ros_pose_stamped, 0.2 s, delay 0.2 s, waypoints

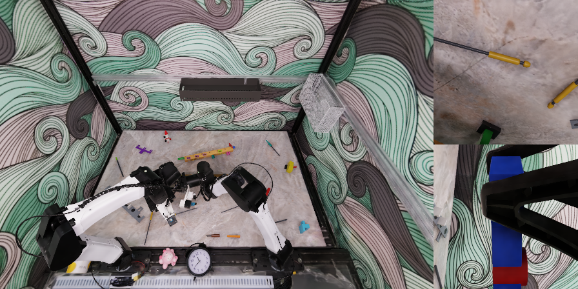R 262 160 141, -28 96 1, -17 -6 98, 14. L 189 159 132, 11 2 -99, -54 84 -4, 34. Camera -134 -53 896, 65 -1 -76, 0 -100 1
right_pose: {position: {x: 0.2623, y: 0.1600, z: 0.1412}, orientation: {x: 0.161, y: -0.685, z: -0.709, w: 0.039}}
right_gripper: {position: 0.0139}
left_pose: {position: {x: 0.1895, y: 0.1594, z: 0.1320}, orientation: {x: -0.285, y: 0.957, z: -0.006, w: 0.054}}
left_gripper: {position: 0.0338}

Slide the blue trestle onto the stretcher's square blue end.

right_pose: {position: {x: 0.2603, y: 0.1580, z: 0.1412}, orientation: {x: 0.165, y: -0.682, z: -0.712, w: 0.037}}
right_gripper: {position: 0.0000}
left_pose: {position: {x: 0.1887, y: 0.1591, z: 0.1319}, orientation: {x: -0.289, y: 0.956, z: -0.012, w: 0.051}}
left_gripper: {position: 0.0427}
